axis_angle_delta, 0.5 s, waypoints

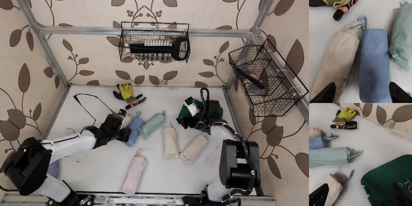R 408 -224 131, 62 56 -55, 66 -75 -2, 97. L 331 105 85, 61 -21 -77, -33 -94 0, 79. Camera -142 -67 885, 64 1 -77, 2 -100 0

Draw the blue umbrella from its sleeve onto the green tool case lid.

right position: 0.5 2.0 1.8; rotation: -0.09 0.05 0.99 13.2
left position: -0.2 -2.2 -0.1; rotation: 0.31 0.74 -0.60 3.0; gripper: 7.8
